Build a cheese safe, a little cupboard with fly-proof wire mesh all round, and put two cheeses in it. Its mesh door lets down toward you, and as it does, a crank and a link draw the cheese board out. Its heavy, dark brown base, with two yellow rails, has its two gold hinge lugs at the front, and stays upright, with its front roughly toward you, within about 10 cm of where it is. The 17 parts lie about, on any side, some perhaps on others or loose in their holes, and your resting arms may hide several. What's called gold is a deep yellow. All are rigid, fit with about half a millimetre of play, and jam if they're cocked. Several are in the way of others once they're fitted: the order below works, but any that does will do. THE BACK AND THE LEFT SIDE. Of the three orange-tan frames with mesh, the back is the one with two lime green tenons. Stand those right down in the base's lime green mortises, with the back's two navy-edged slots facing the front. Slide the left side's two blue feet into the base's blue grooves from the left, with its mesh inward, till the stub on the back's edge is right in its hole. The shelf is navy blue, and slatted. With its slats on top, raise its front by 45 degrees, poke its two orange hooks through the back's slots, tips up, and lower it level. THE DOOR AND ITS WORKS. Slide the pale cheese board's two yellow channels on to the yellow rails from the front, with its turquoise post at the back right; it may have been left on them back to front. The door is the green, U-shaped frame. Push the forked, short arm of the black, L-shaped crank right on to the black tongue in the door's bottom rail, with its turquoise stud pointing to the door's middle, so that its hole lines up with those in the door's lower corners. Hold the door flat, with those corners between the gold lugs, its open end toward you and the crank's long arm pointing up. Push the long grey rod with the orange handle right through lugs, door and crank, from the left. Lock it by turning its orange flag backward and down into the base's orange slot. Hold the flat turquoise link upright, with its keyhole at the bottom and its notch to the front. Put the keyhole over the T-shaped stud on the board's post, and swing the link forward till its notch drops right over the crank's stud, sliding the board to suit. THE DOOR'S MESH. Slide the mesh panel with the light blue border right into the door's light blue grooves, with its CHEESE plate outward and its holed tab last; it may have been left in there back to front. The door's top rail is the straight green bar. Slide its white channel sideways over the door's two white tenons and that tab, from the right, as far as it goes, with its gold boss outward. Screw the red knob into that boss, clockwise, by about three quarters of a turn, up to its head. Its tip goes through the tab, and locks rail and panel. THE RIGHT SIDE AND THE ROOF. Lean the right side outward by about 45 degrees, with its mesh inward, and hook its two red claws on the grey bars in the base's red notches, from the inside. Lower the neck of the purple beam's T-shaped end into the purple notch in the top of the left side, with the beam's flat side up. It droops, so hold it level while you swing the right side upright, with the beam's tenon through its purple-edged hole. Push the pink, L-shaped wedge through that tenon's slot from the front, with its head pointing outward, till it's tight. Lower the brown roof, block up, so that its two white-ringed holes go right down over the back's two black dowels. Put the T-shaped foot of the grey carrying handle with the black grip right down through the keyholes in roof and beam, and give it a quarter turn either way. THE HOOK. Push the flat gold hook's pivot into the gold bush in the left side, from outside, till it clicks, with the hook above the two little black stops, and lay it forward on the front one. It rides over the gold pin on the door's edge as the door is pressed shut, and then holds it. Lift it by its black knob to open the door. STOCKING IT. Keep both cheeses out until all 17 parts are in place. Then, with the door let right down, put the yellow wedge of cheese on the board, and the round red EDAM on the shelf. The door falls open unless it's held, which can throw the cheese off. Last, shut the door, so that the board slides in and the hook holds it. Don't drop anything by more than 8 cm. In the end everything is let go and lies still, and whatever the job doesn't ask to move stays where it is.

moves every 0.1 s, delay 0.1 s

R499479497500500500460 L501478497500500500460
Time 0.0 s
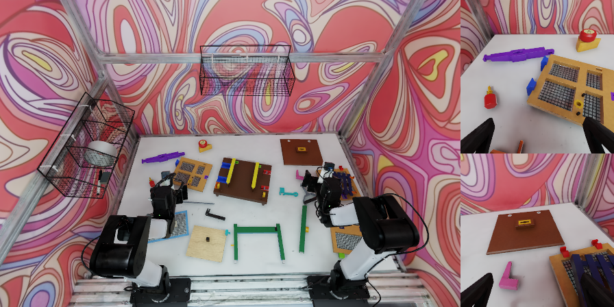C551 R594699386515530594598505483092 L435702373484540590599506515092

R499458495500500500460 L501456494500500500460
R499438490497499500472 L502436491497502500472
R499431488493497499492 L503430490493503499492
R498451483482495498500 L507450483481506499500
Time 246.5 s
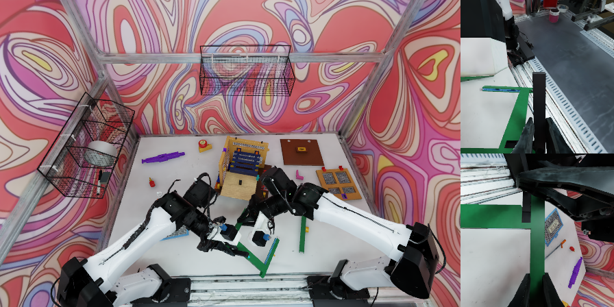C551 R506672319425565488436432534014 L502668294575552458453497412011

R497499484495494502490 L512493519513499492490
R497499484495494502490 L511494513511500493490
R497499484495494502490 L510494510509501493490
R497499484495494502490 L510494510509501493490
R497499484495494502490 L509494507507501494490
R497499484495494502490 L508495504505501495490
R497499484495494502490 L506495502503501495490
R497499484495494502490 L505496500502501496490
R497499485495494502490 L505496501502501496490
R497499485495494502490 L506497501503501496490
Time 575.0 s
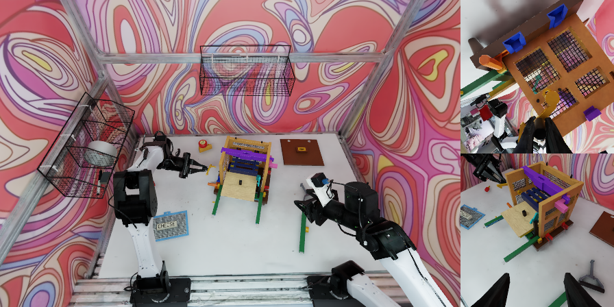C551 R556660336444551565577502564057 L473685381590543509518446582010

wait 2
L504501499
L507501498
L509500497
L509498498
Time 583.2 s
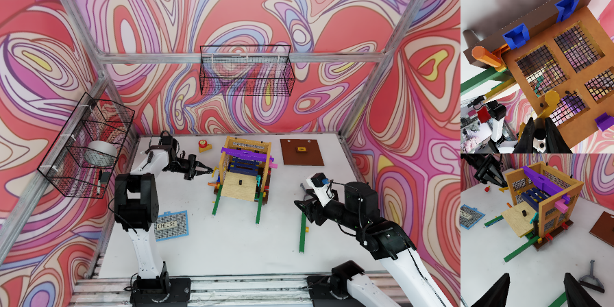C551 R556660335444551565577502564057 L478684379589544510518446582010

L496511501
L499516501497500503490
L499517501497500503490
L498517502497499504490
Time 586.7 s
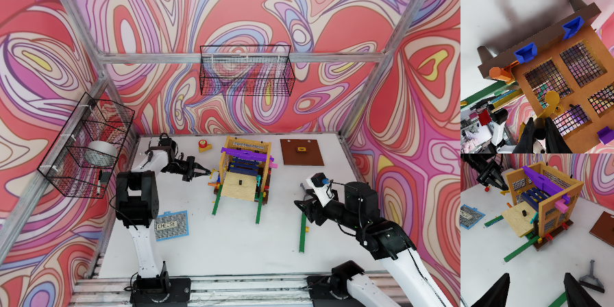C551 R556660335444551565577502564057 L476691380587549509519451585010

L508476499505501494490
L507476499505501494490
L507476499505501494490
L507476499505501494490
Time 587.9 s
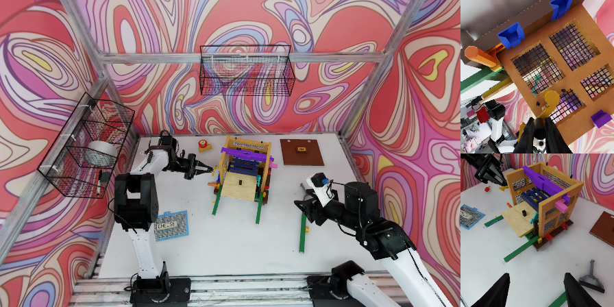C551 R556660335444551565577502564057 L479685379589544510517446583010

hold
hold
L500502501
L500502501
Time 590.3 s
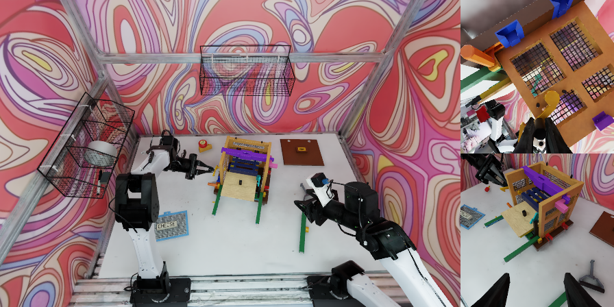C551 R556660335444551565577502564057 L480685380589544509517447583010

L505501497
L505501497
L505501497
L505501497
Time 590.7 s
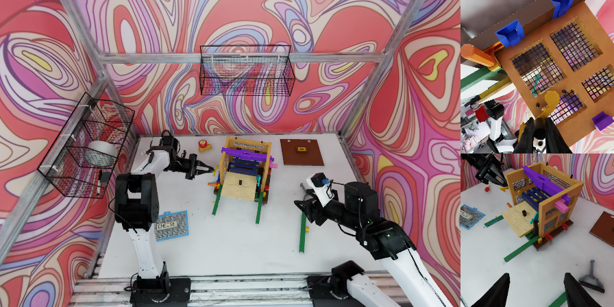C551 R556660335444551565577502564057 L480685379590543510517447583010

L504501498
L505501497
L504501497
L500501498
L497501499
L497501499
L498501499
L500501498
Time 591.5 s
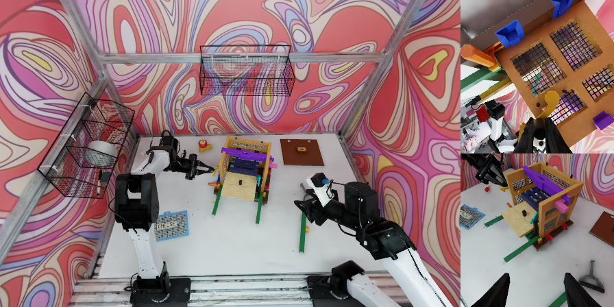C551 R556660335444551565577502564057 L480685379590543510517446583010

L500501497
L501501497
L501502496
L502502496
L503501497
L503501497
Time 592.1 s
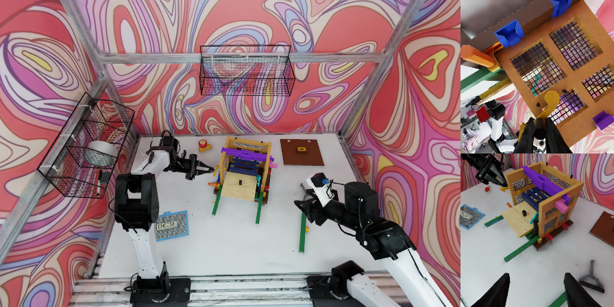C551 R556660335444551565577502564057 L480685379590543510517446582010

L504501497
L505501497
L505501497
L506501498
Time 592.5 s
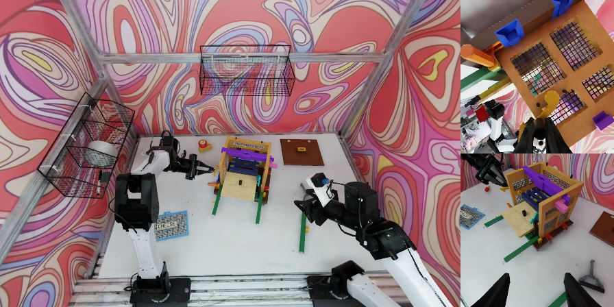C551 R556660335444551565577502564057 L480685379590543510517446583010

L506501498
L506501498
L506501498
L506501498
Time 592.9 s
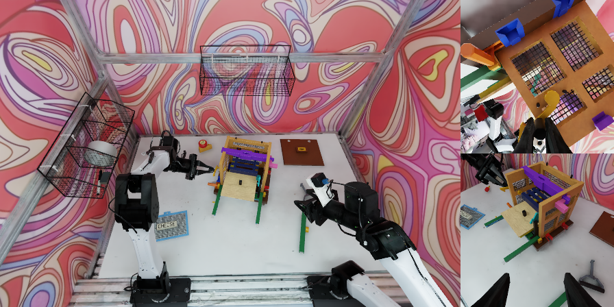C551 R556660335444551565577502564057 L480685379590543510516447583010

L506501498
L506501498
L506501498
L505501498
L501501498501501503490
L498501499502501503490
L497501499502500503490
L498502498501500503490
L500502497
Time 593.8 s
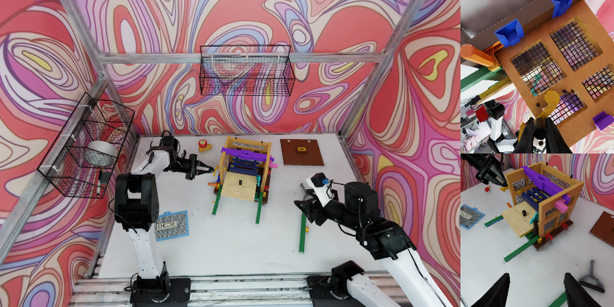C551 R556660335444551565577502564057 L480685379590543510517446583010

L501502497
L501502496
L501502496
L502502496
L503502496
L504502497
L504502497
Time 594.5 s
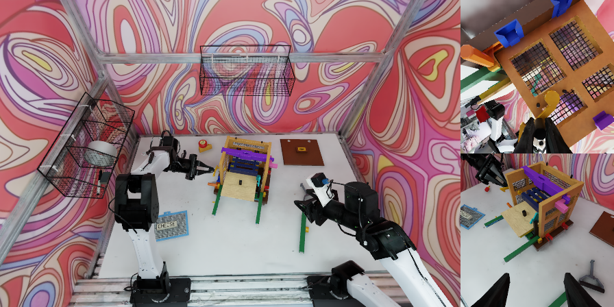C551 R556660335444551565577502564057 L480685379590543510517446582010

L505501497
L505501497
L506501497
L506501497
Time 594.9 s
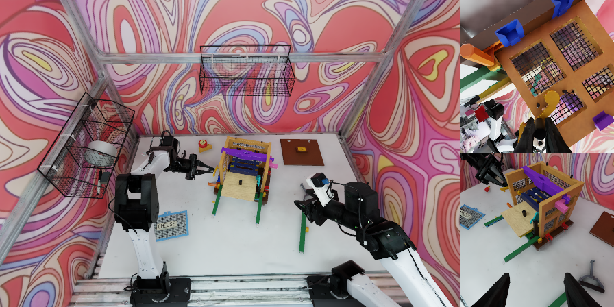C551 R556660335444551565577502564057 L480685379590543510516447583010

L505501497501501503490
L505501497501501503490
L505501497501501503490
L505501498501501503490
L505501498501501503490
L505501498501501503490
L505501498501501503490
L510499495501503501490
L513497493500504500490
L513497493500504500490
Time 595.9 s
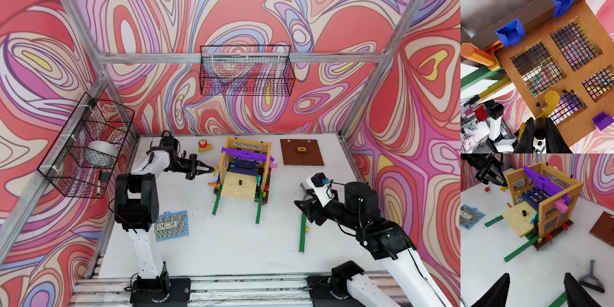C551 R556660335444551565577502564057 L481685379590543510516447583010

L513497494500503500490
L509497494
L508497494
L506497494
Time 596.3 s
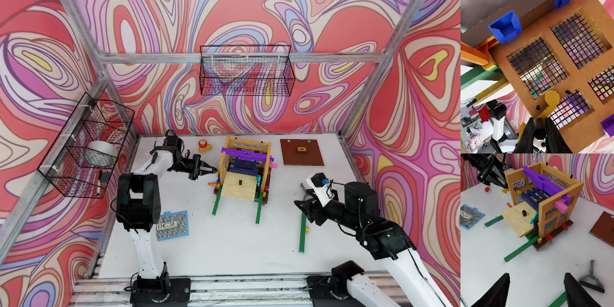C551 R556660335444551565577502564057 L484685379590544508519446582010

L501498496
L499499498499499500490
L496500499499498501490
L494501501499497502490
L492501502499497502490
L493501501500497502490
L495501501500498502490
L495501500500498502490
L495501500499498502490
L495501500499498502490
L495501500499498502490
L495501500500498502490
L495501500500498502490
L496501500
L496501500
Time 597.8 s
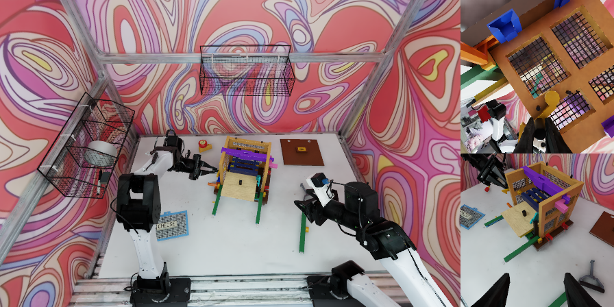C551 R556660335444551565577502564057 L484685379590544508519446582010

L498501500
L498501500
hold
hold
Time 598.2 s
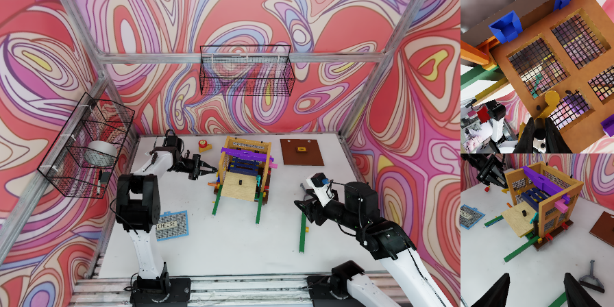C551 R556660335444551565577502564057 L483685379589544509519446582010

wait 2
L505499497499501499490
L509498495498502498490
L513498493498503497490
L514497492498504497490
L512498493499503497490
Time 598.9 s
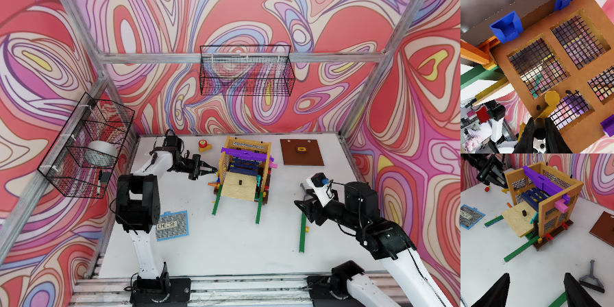C551 R556660335444551565577502564057 L483685379589544509518446582010

L511498494499503498490
L509499496499502498490
L506500497499502499490
L504501499499501500490
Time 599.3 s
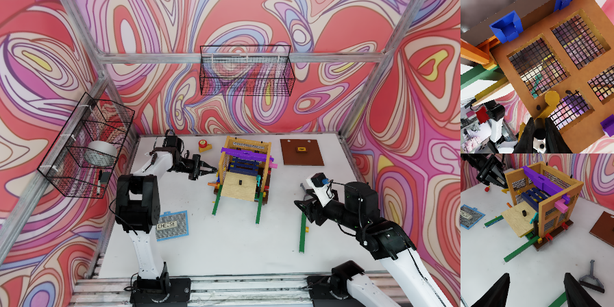C551 R556660335444551565577502564057 L483685379589544509518446582010

L501502500500500500490
L501502501
L503502500
L503501500
L503501500
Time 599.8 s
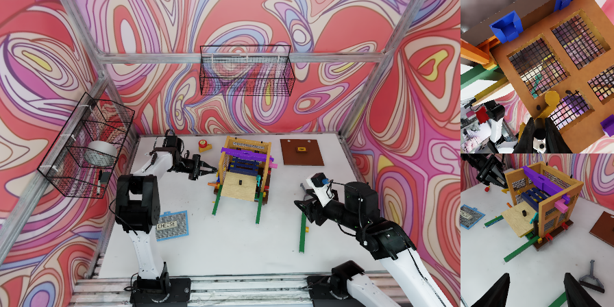C551 R556660335444551565577502564057 L483685379589544509518446582010

L503501500
L503501500
L503501500
L503501500
L503501500
L502502500
L502502500
L502502500
L502502500
L501502500
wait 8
L500503500506500500490
L501504499512499499490
L501505498517499497490
L500504499520499498490
L500503499514499499490
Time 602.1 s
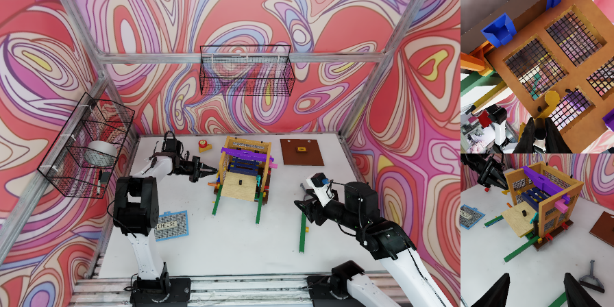C551 R556660335444551565577502564057 L484686378591539514516437576010

L500501500508499500490
L500500500503498501490
hold
hold
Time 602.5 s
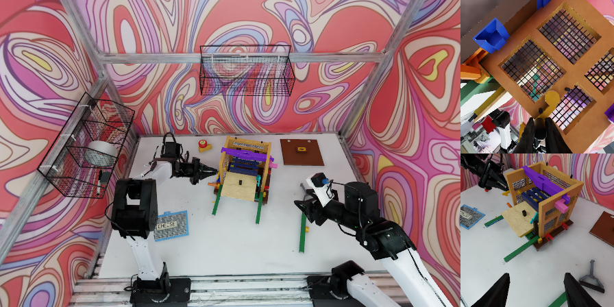C551 R556660335444551565577502564057 L484686378592536517515431570010

hold
L500500499502498502490
L503498497501500501490
L507496494501502500490
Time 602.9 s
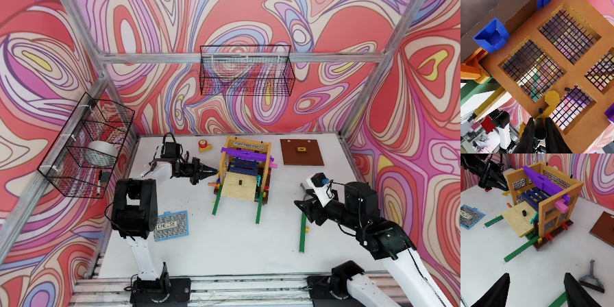C551 R556660335444551565577502564057 L484686378592536517514430570010

L509493492500503499490
L511491490500504498490
L513488489500505497490
L515487488500505496490
L517485486499507495490
L519482484499508494490
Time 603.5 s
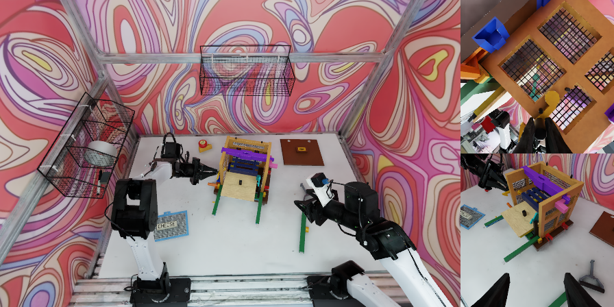C551 R556660335444551565577502564057 L484686378592536517515431571010

L521480482499509493490
L523478480499510491490
L523478480500510490490
L523479481500510490490
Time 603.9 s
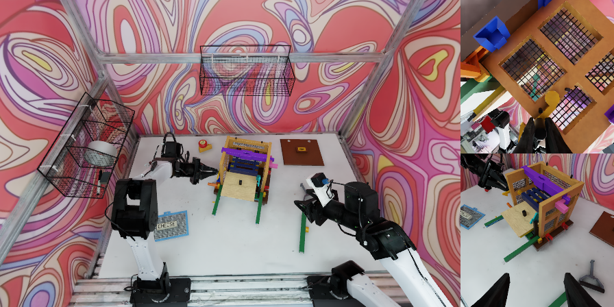C551 R556660335444551565577502564057 L484686378591537516515432571010

L523479481500510490490
L523479481500510490490
L523478481500510490490
L523479481500510490490
L523479481500510490490
L523479481500510490490
L523479481500510490490
L523479481500510490490
L518483485500507493490
L514486488501505494490
L511489490501504496490
L510490490501504496491
L508492492501503497490
L506494494501502498490
L504496495501501499490
L503498497501500500490
L501500498501499501490
L499501499502498502491
hold
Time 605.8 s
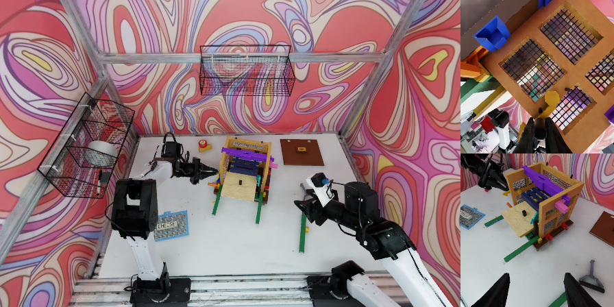C551 R556660335444551565577502564057 L484686378591537517515432572010

hold
hold
hold
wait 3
R496506499493503501477 L500500499501499501526
